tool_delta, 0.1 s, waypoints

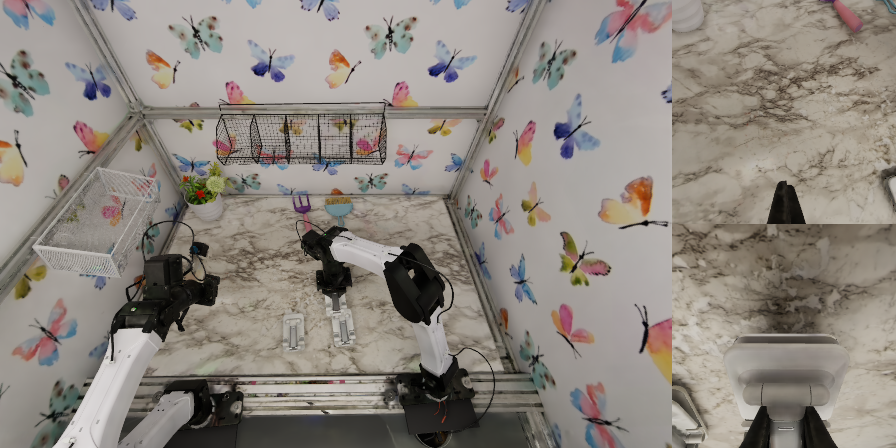R 0 810 394, 4 99 -11, 99 -3 10, 21. L -325 676 367, 12 70 70, 99 0 -16, 0. Camera 875, 0 77 64, 100 0 0

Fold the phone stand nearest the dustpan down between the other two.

R477480478501505499489 L501500500500501499500
